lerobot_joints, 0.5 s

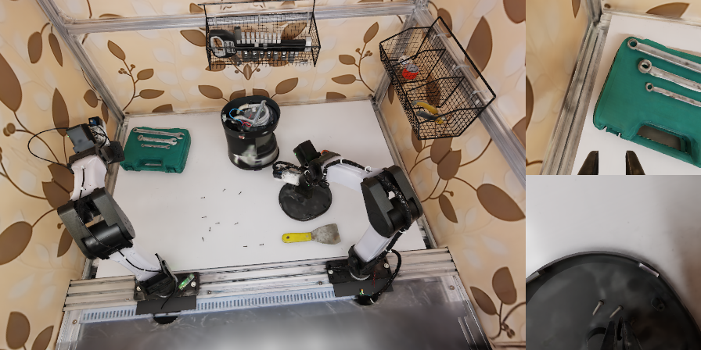R joints 24 93 53 -34 -9 -44, 287 -143 41, 18 27 -95, 93 -37 8, 4. L joints 25 95 73 -25 11 11, 424 474 174, 69 13 -71, 18 -98 -1, 19. Camera -190 -1 956, 52 -2 -86, -8 -100 -2
{"right_j1.pos": 23.7, "right_j2.pos": 93.3, "right_j3.pos": 53.2, "right_j4.pos": -33.7, "right_j5.pos": -9.1, "right_j6.pos": -43.7, "right_grip.pos": 5, "left_j1.pos": 24.7, "left_j2.pos": 94.6, "left_j3.pos": 72.7, "left_j4.pos": -24.9, "left_j5.pos": 10.9, "left_j6.pos": 10.9, "left_grip.pos": 21}

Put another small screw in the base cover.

{"right_j1.pos": 23.2, "right_j2.pos": 92.9, "right_j3.pos": 51.4, "right_j4.pos": -31.1, "right_j5.pos": -10.4, "right_j6.pos": -47.3, "right_grip.pos": 0, "left_j1.pos": 24.7, "left_j2.pos": 94.6, "left_j3.pos": 72.7, "left_j4.pos": -24.9, "left_j5.pos": 10.9, "left_j6.pos": 10.9, "left_grip.pos": 20}
